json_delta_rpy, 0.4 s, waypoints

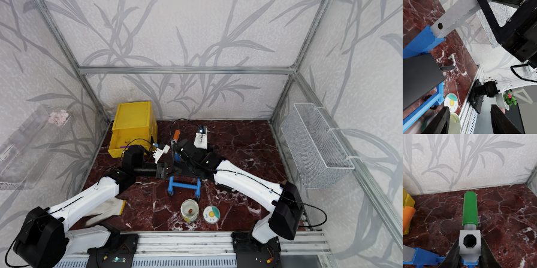R 340 -76 283, 90 -14 -42, -15 -99 0, 22. L 235 32 228, 11 -95 -29, -48 -30 82, 49. Camera -119 -61 903, 63 -1 -77, -1 -100 1

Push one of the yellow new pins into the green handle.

{"right": {"position": {"x": 0.7, "y": 0.1, "z": -12.4}, "rotation": {"roll": 0.0, "pitch": -0.6, "yaw": -0.1}, "grip": 0.13}, "left": {"position": {"x": -0.2, "y": -0.2, "z": 0.0}, "rotation": {"roll": 0.0, "pitch": -0.1, "yaw": -0.1}, "grip": 0.52}}
